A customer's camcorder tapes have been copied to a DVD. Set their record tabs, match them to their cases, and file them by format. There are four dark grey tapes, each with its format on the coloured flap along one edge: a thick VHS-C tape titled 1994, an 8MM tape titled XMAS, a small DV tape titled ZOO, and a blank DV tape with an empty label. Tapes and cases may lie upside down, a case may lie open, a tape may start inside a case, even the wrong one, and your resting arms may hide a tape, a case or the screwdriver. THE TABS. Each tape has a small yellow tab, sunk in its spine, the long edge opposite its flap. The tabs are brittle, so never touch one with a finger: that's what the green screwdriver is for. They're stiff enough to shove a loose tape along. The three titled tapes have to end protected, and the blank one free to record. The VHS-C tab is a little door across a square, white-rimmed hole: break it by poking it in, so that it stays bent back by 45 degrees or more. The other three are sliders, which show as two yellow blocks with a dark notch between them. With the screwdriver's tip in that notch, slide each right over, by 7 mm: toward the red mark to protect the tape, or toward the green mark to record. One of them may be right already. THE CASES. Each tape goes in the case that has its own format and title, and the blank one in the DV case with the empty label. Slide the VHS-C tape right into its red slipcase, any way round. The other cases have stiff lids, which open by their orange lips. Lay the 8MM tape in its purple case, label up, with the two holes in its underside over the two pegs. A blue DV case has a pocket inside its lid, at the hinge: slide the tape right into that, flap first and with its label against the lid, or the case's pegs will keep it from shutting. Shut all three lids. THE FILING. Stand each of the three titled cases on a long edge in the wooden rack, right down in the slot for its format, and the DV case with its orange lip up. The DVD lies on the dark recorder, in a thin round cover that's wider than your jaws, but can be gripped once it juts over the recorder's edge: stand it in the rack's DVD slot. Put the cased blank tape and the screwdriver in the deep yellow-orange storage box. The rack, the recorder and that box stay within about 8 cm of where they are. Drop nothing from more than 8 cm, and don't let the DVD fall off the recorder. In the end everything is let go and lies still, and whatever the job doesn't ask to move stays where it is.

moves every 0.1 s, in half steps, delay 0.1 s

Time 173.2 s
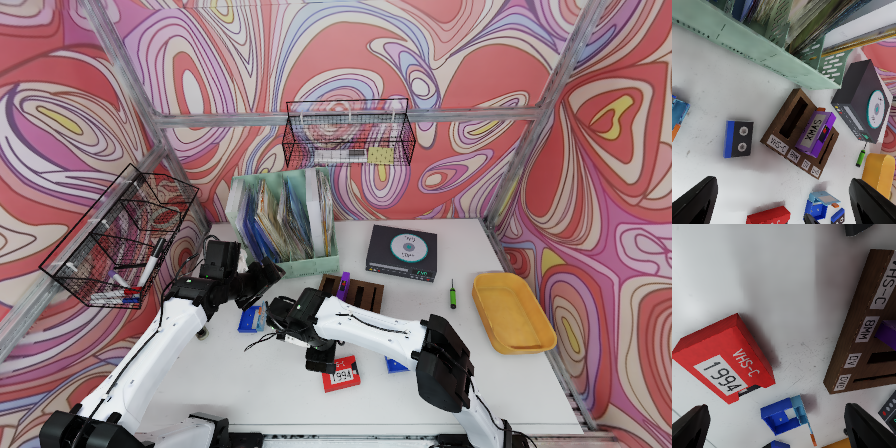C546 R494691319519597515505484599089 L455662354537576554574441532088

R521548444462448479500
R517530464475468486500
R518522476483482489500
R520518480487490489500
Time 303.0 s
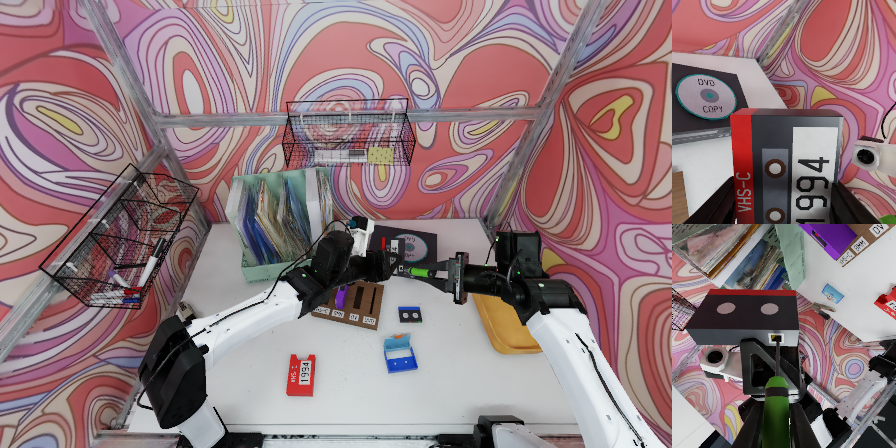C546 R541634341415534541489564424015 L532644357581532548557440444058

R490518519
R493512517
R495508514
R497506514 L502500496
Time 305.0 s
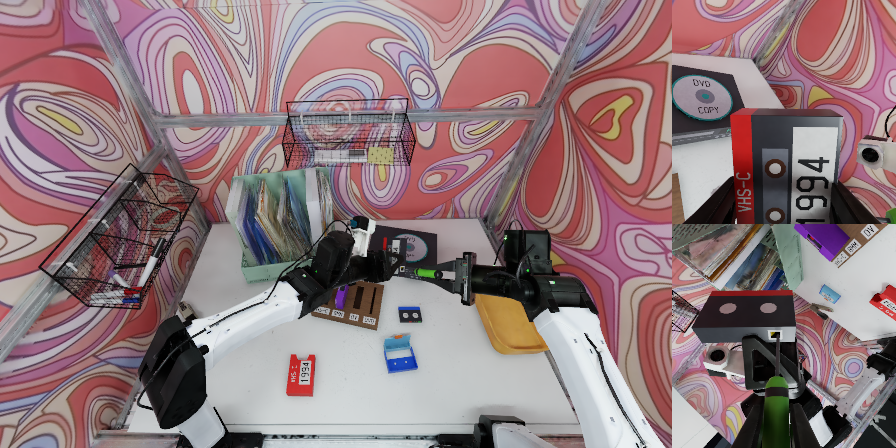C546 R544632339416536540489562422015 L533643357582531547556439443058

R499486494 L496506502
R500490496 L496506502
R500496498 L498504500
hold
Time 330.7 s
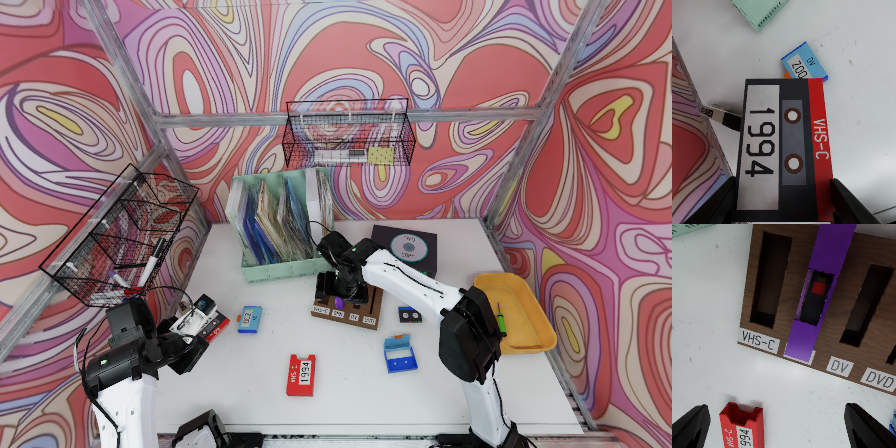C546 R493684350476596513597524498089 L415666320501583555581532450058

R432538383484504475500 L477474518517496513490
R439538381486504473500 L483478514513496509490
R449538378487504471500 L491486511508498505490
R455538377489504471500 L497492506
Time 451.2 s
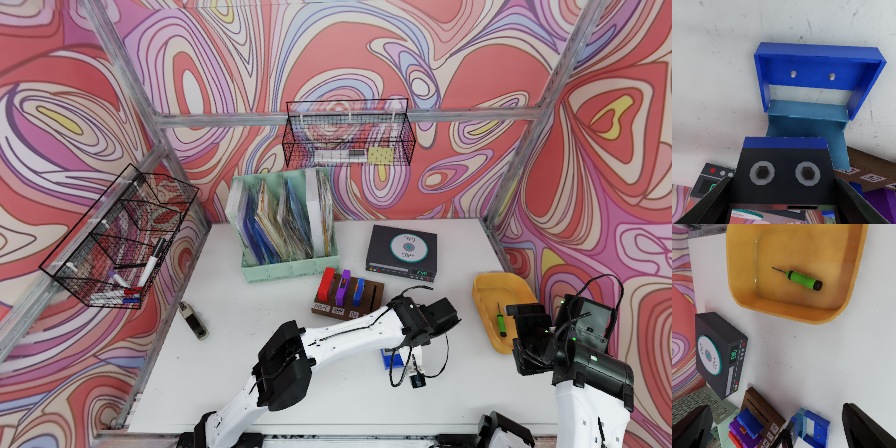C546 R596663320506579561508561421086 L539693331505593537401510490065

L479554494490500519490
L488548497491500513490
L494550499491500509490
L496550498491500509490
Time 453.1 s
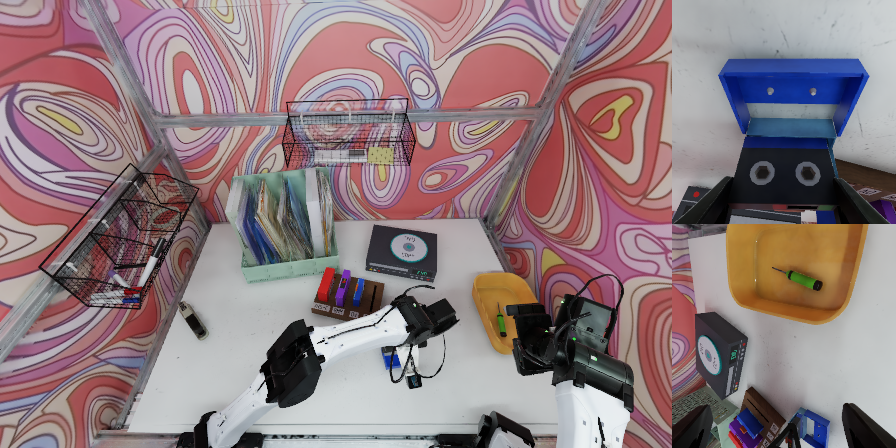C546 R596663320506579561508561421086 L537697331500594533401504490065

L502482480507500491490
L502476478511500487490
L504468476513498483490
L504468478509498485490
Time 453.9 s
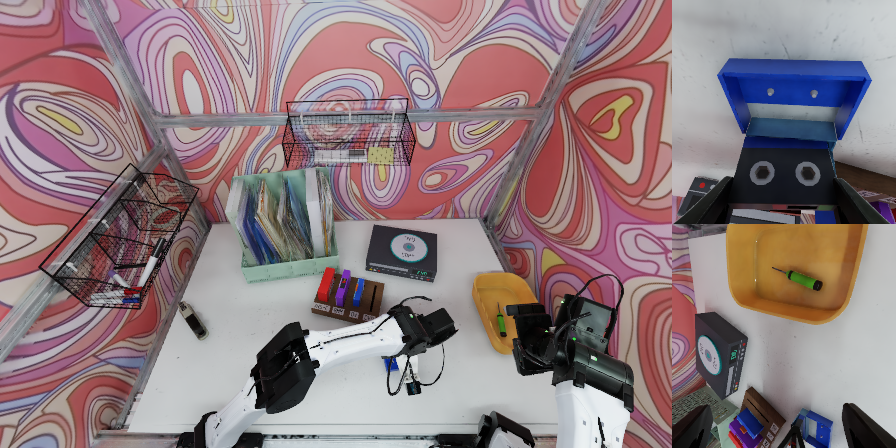C546 R596663320506579561508561421086 L537698329504592539401509490065

L503466490503500492490
L505466492501500492490
L504468496501498492490
L502472502501498494490
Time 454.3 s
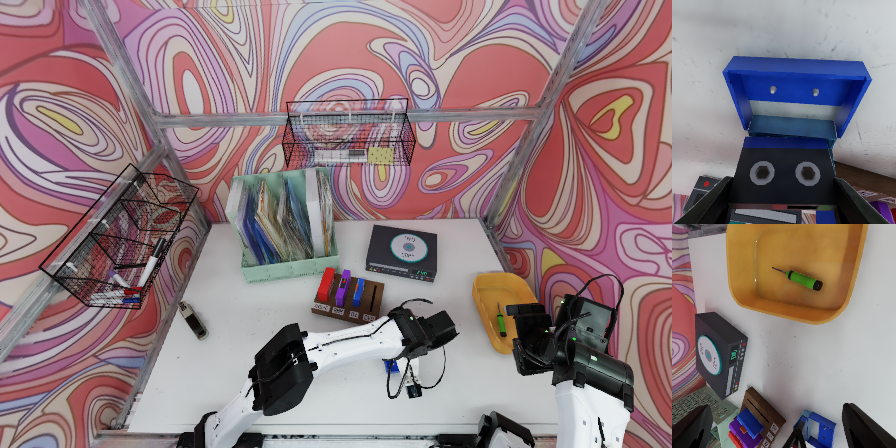C546 R596663320506579561508561421086 L538695327507592539401511491065

L500484504
L498496504
hold
hold
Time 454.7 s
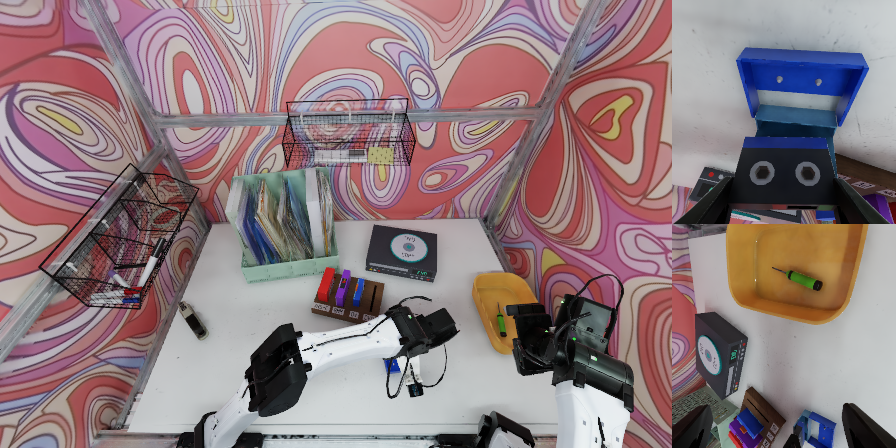C546 R596663320506579561508561421086 L538694327508592539401513490065

hold
hold
hold
hold
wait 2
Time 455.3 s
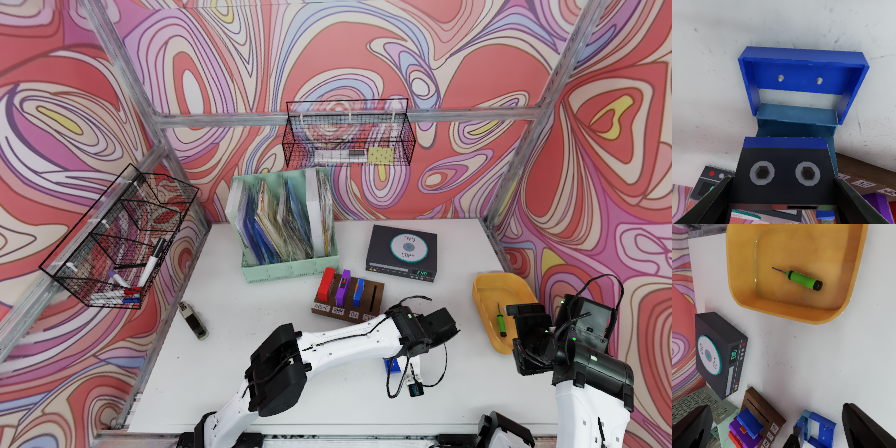C546 R596663320506579561508561421086 L538693327508592539401513490065

hold
L500504500
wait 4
L498508504
L497512508500498500490
L493516511
L489520513498496502490
L487520513
L487520511
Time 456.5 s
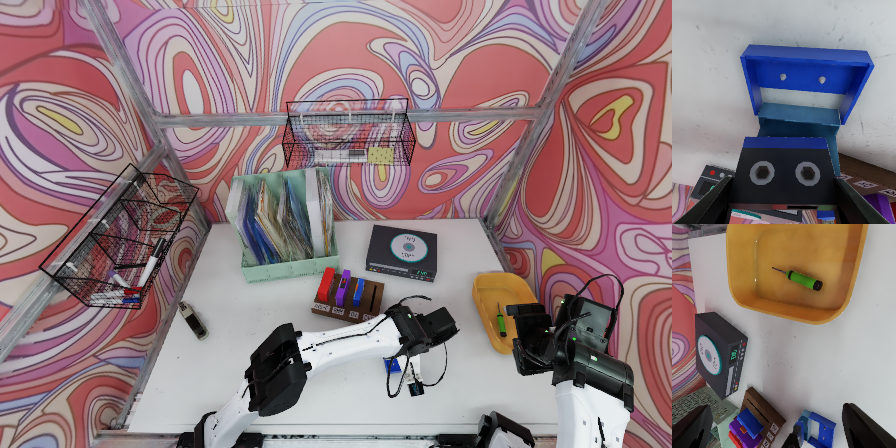C546 R596663320506579561508561421086 L538693327509591539401514490065

L489518507
L490518505
L490518505
L490518505
L490518505
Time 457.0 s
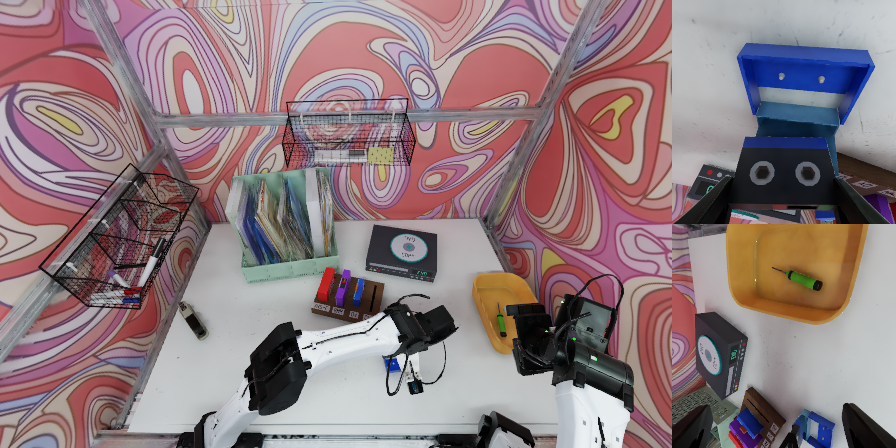C546 R596663320506579561508561421086 L537694328508592539402514489065

L494514505
L498508502
L500506500
L500506498
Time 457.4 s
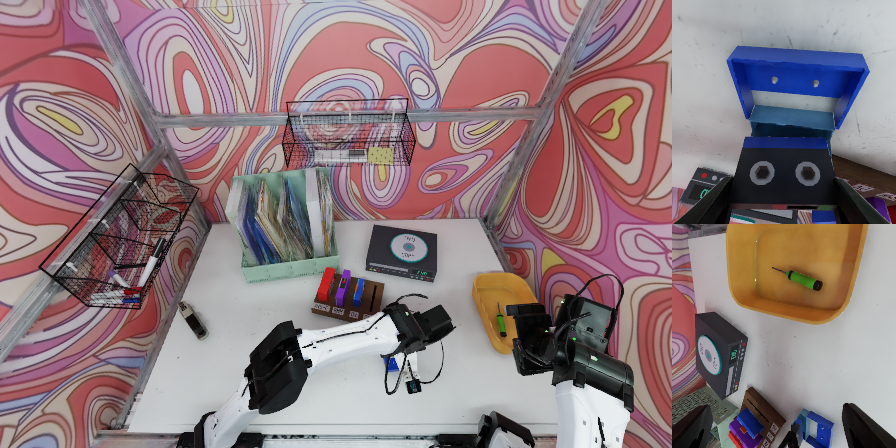C546 R596663320506579561508561421086 L536695329507592539402513488065

L500506500
L500506500
L500504498
hold
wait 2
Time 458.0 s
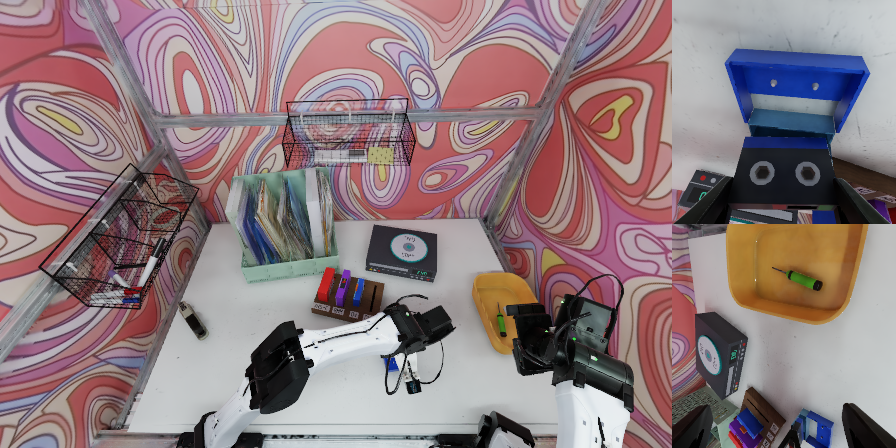C546 R596663320506579561508561421086 L536696329507592538401512488065

hold
L500500500
L500502500
L500504500
L500506500
L500512500
L500514502
L500512502
L500508502
L500506502
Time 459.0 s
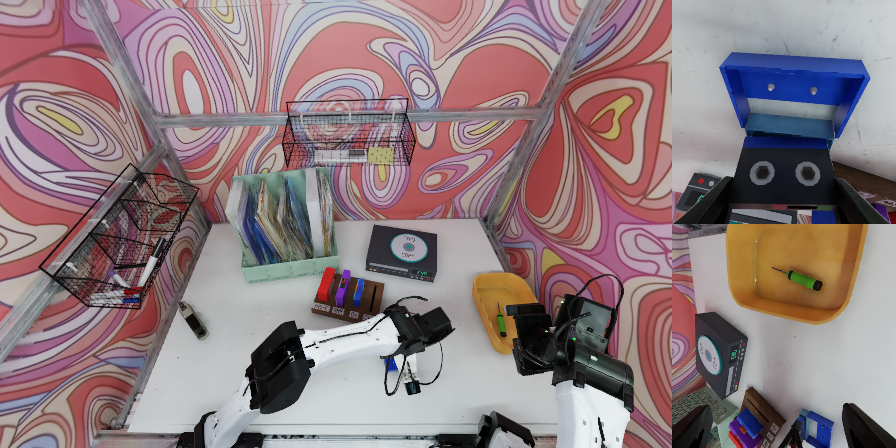C546 R596663320506579561508561421086 L536697329507592538401512488065

L500504502
hold
hold
hold
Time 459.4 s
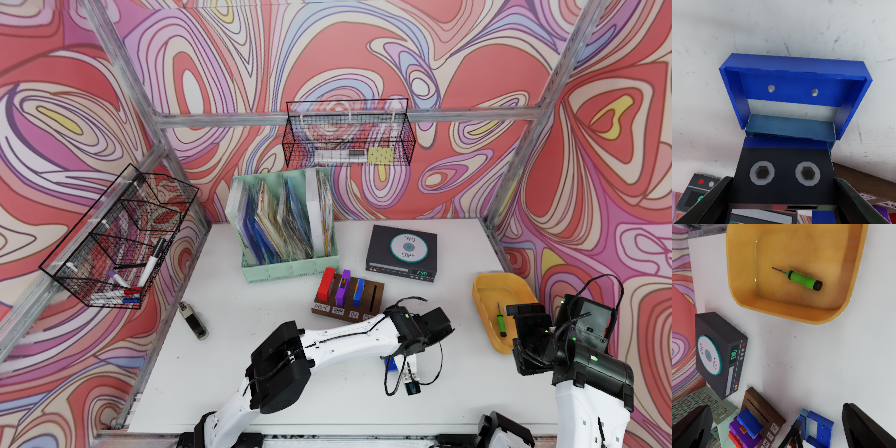C546 R596663320506579561508561421086 L536697329507592539401512488065

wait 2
L496500502
L492502503
L490500503
L490496503500500500490
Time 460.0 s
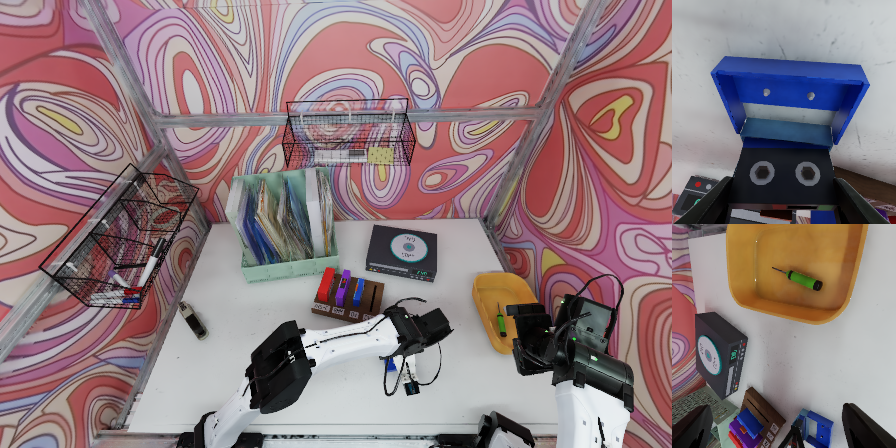C546 R596663320506579561508561421086 L535699329506592538401511488065

L496488502
L500484502
L500482502
L500482502
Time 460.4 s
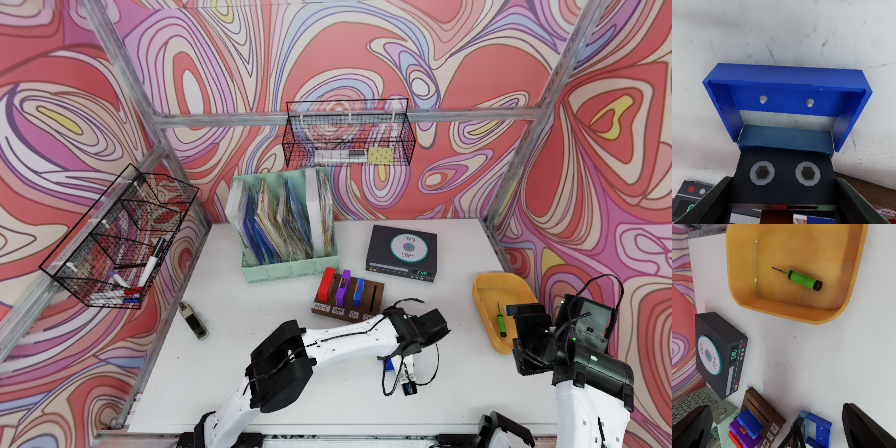C546 R596663320506579561508561421086 L534700329505592538401511488065

L500482502
L502482500
L502482500
L502484500
L502484500
L502484500
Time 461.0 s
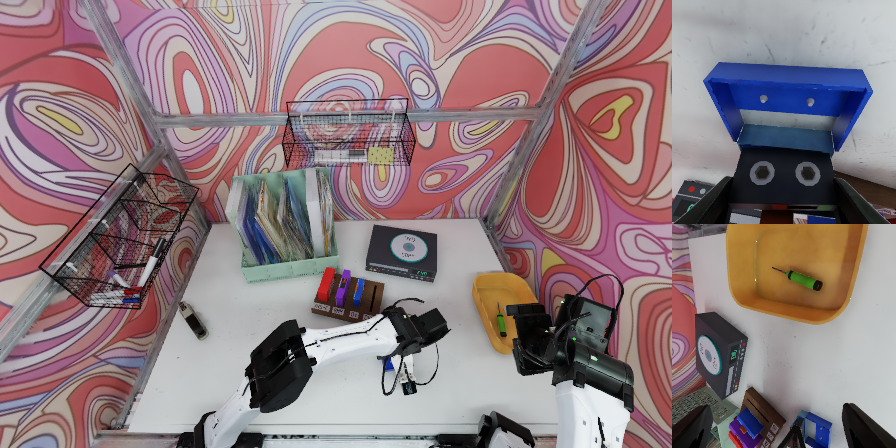C546 R596663320506579561508561421086 L535700329505592538401511488065

L502488500
L502494500
hold
hold
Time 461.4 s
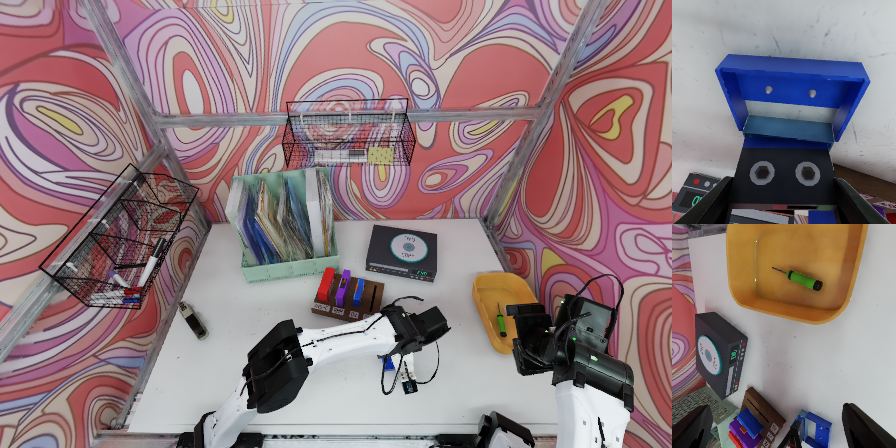C546 R596663320506579561508561421086 L535698329507592539401512488065

hold
L502504502499500506490
L504506502497500512490
L508510499496502518490
L506532495492502527490
L492552495490502527490
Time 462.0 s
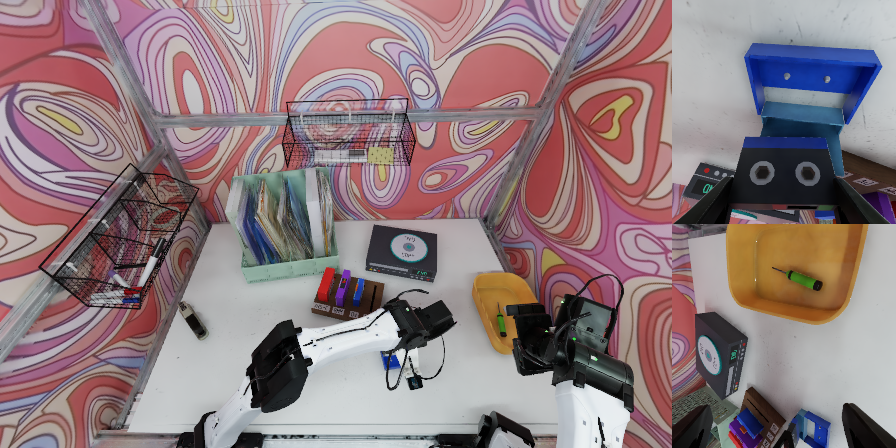C546 R596663320506579561508561421086 L538693330507592539402513488065

L479558494490500525490
L475550492492500519490
L486546495491500513490
L490550499489500509490
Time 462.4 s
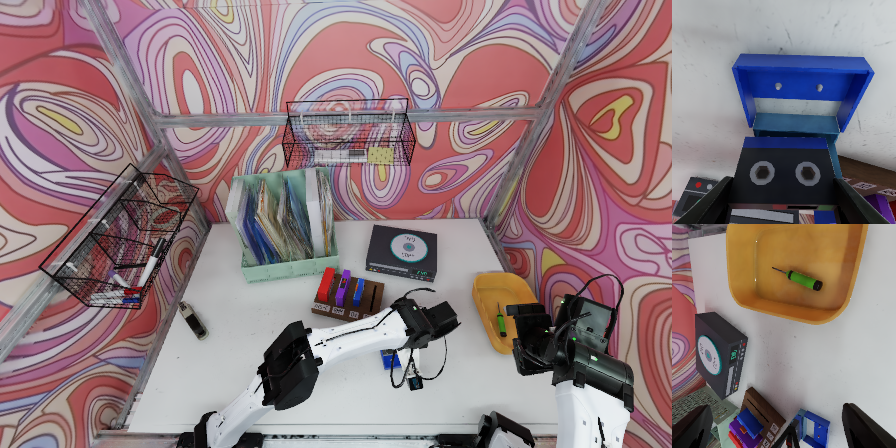C546 R596663320506579561508561421086 L537696330501593536401506488065

L490550499489500509490
L490550499491500511490
L492548497493500511490
L494546495495502510490
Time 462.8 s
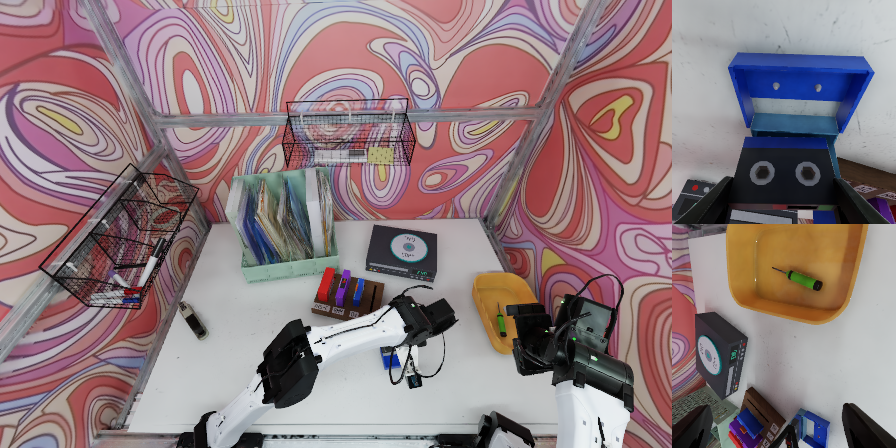C546 R596663320506579561508561421086 L537697331501594534401506488065

L494544495495502510490
L494542497495500510490
L494538497495500508490
L494536495495500508490
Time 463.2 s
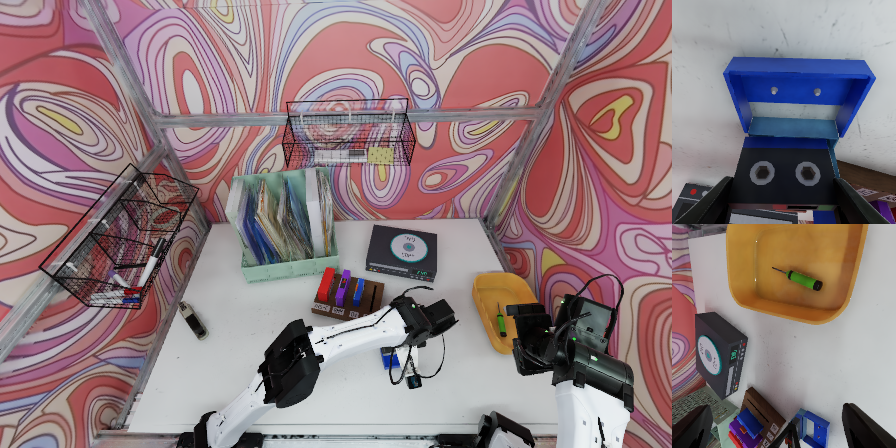C546 R596663320506579561508561421086 L537697331501594534401505488065

L494536495495500508490
L494536495495500508490
L494536495495500508490
L494536495495500508490
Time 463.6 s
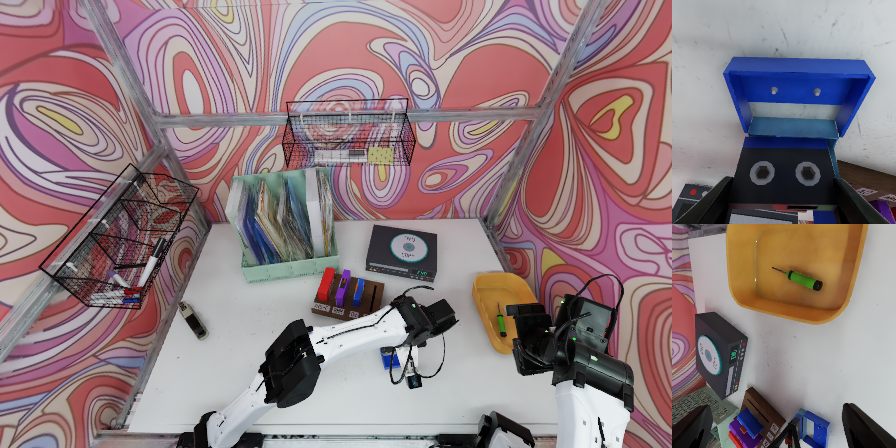C546 R596663320506579561508561421086 L537697331500594534401505488065

L494528495497500506490
L494518495497500506490
L495510490498502504490
L499502484500502502490
L498494482504502498490
L500488480507500493490
L500480478511500487490
L502472476513498485490
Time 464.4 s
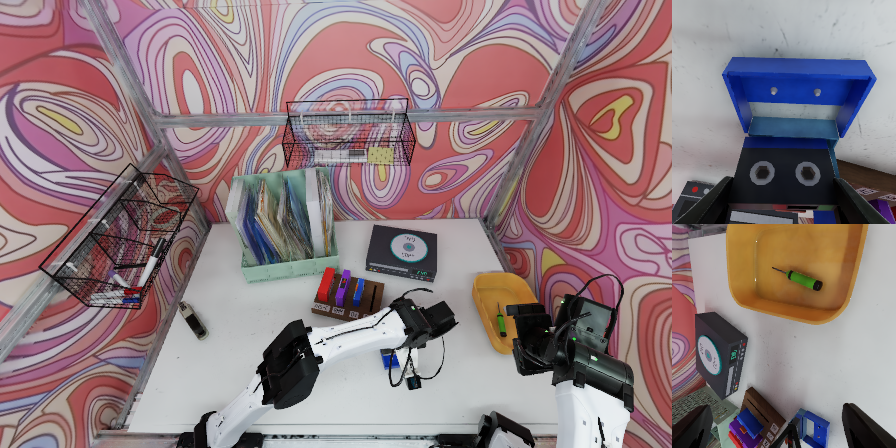C546 R596663320506579561508561421086 L537698330502593537401507488065

L502472478509498487490
L507472483505498490490
L507470491503498490490
L505472494503498490490
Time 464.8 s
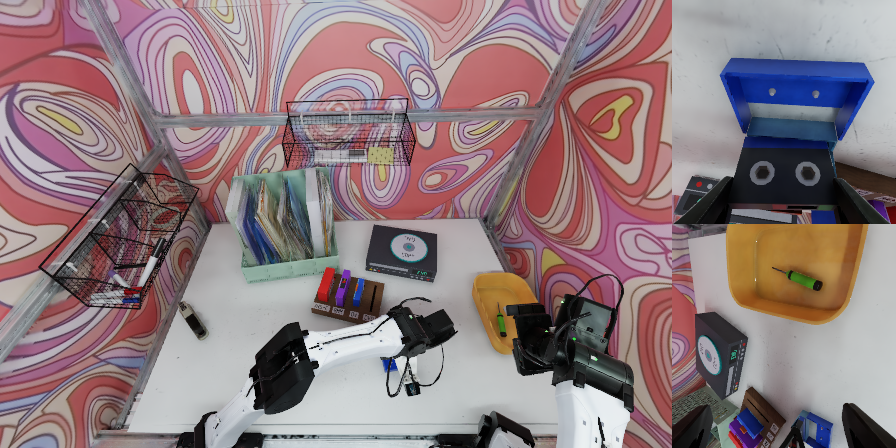C546 R596663320506579561508561421086 L536698328503592539401508489065

L505470494503498490490
L505470492503498490490
L507472493503498492490
L508472497503498492490
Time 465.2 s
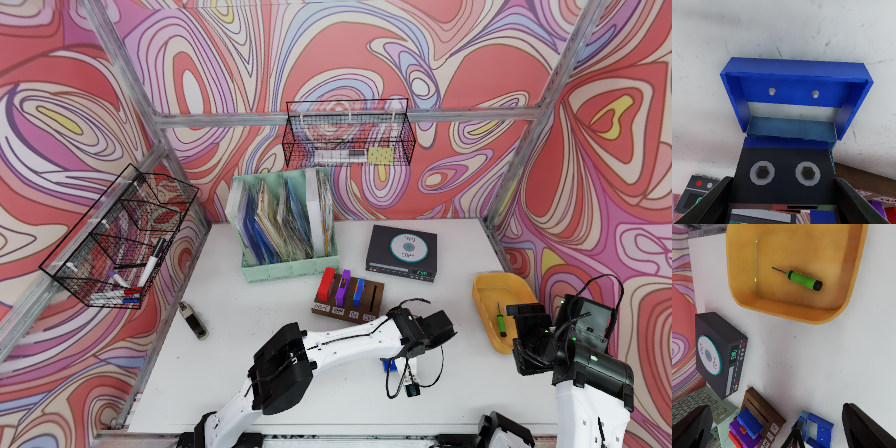C546 R596663320506579561508561421086 L536697328504592540401510489065

L504480500
L502488504
L500496504
hold
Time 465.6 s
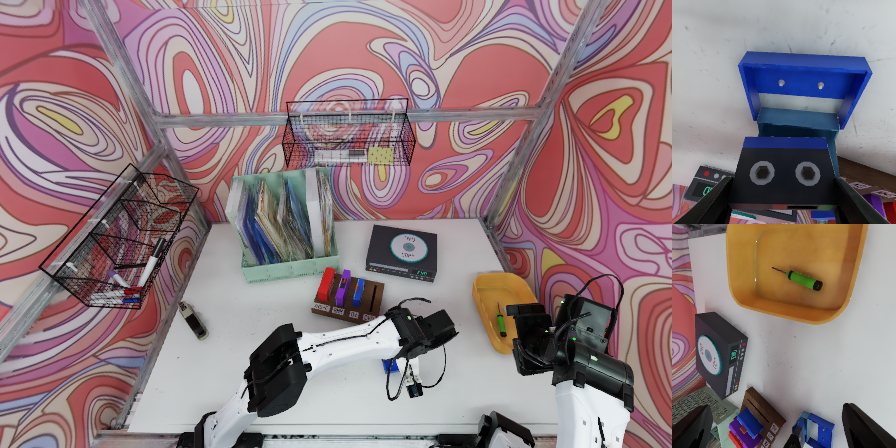C546 R596663320506579561508561421086 L537694327507591540402513488065

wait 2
L499504506
L495508510498498500490
L491510513
L487512515496496502490
L487512515496496502490
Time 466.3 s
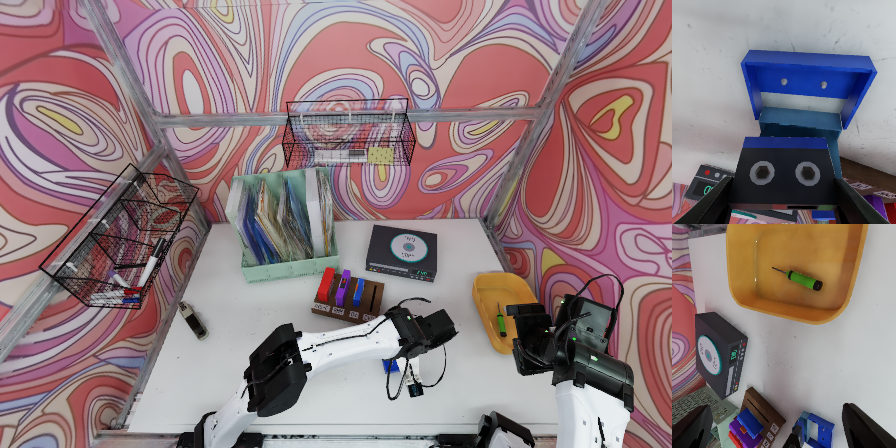C546 R596663320506579561508561421086 L536695327507591540402513487065

L491508513
L495508506
L494508505
L494508505
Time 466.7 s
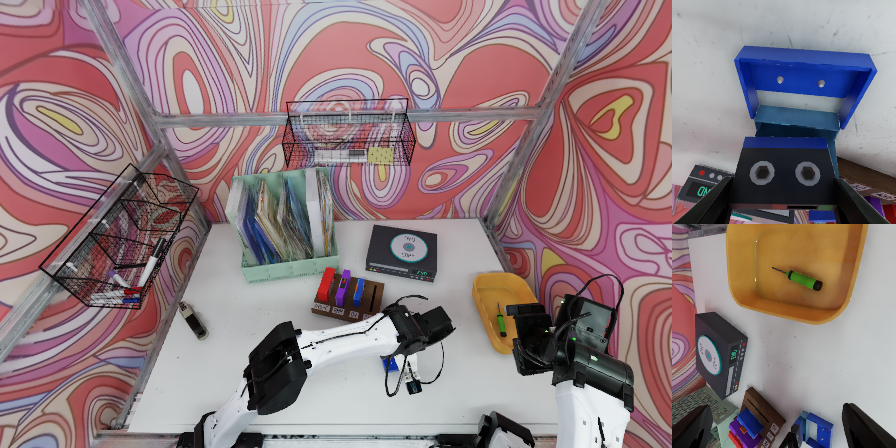C546 R596663320506579561508561421086 L536695328507592540402513486065

L494508505
L494506505
L496506502
L496506500
L498506500
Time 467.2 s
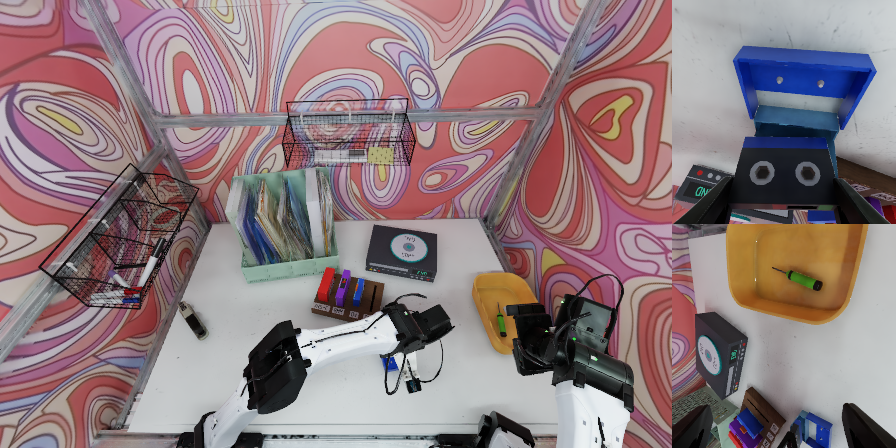C546 R596663320506579561508561421086 L536695329507592539402514486065

L498506498
L498506498
L498506500
L498506500
L500506500
L500506500
L500504500
L500504500
L500504500
L500504500
L500504500
L500504500
L500504500
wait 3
L500502500
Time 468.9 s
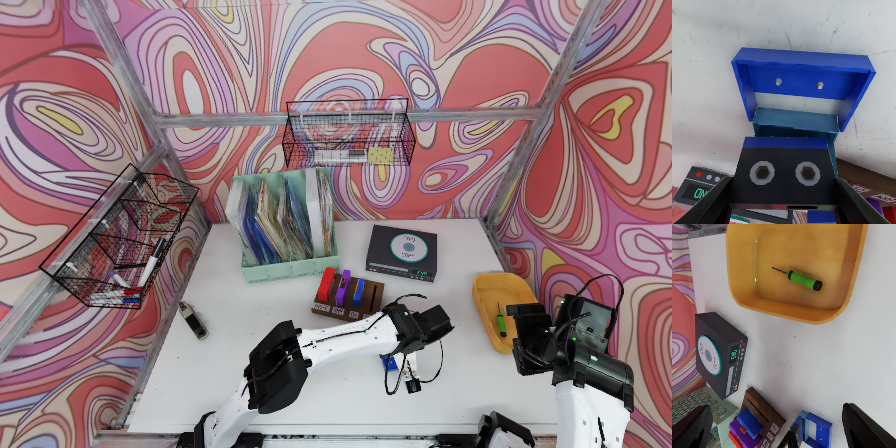C546 R596663320506579561508561421086 L536695329507592539402513486065

L500504500
L500506500
L498508500
L498512500
L500514502
L502512504
L504506504
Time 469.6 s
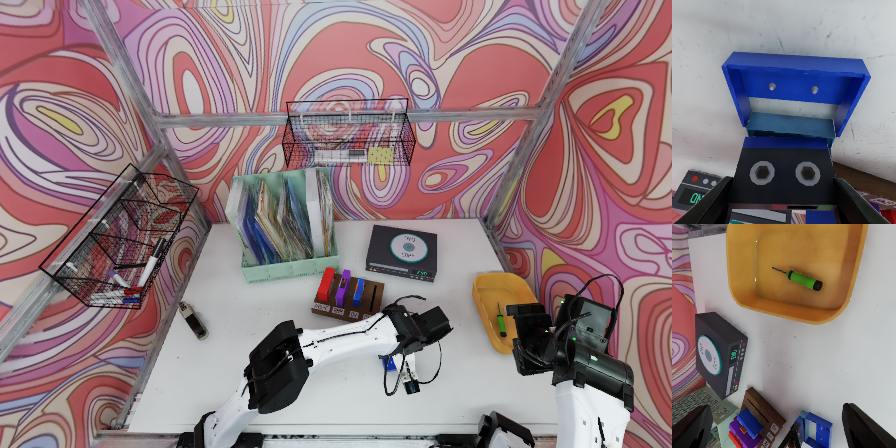C546 R596663320506579561508561421086 L535697329506592539402512486065

L502504502
hold
hold
hold
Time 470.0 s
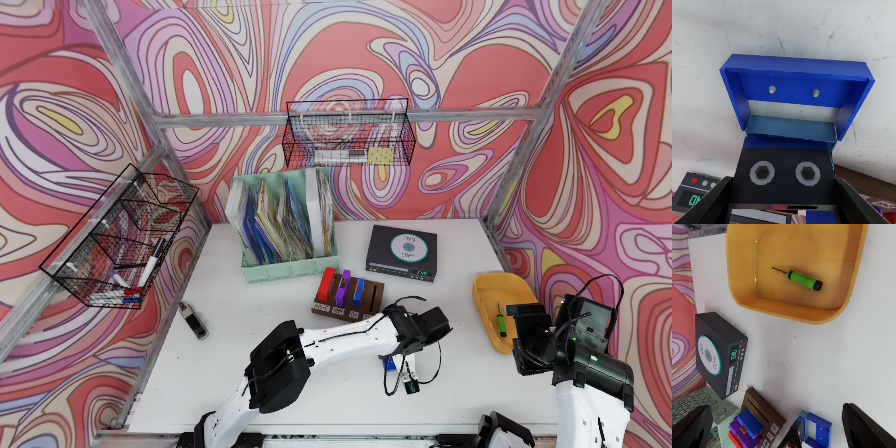C546 R596663320506579561508561421086 L535698329506592539402512486065

L498498502
L494498501
L492498501500500502490
L486498501
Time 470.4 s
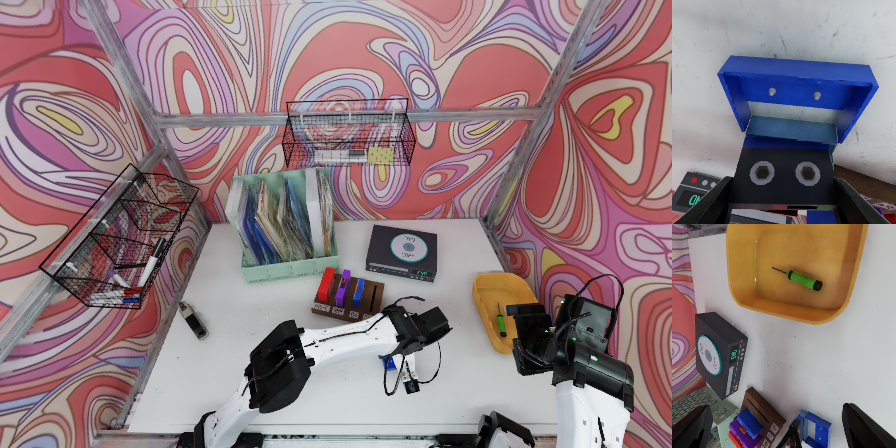C546 R596663320506579561508561421086 L535698329506592539402513486065

L486498499
L488498499
L490498499
L490498499
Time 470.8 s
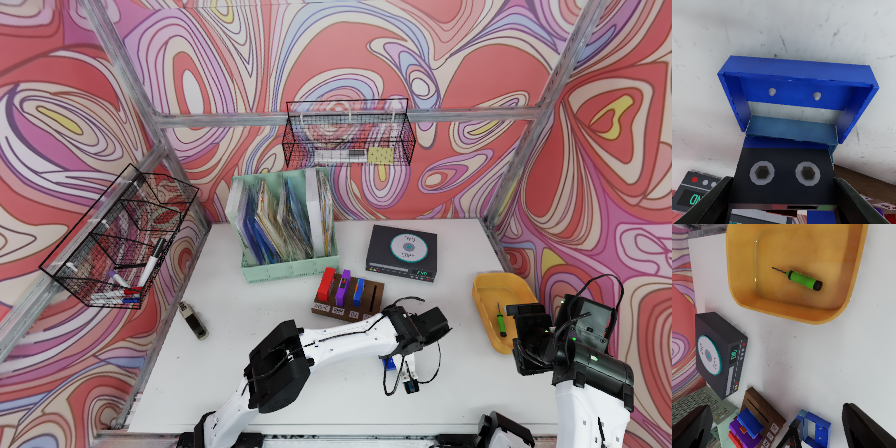C546 R596663320506579561508561421086 L535698330507592539402513486065

L490498499
L490498499
L490498499
L490498499
L490498499
L490498499
